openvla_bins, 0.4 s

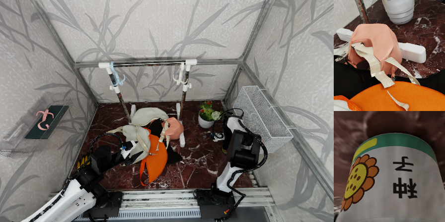R 414 221 877, 39 72 57, 41 -69 60, 93. L -151 193 713, 74 -28 62, 57 74 -35, 54. Camera 897, -1 -65 -76

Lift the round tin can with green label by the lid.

129 128 128 128 128 128 144 128 128 128 128 128 128 151
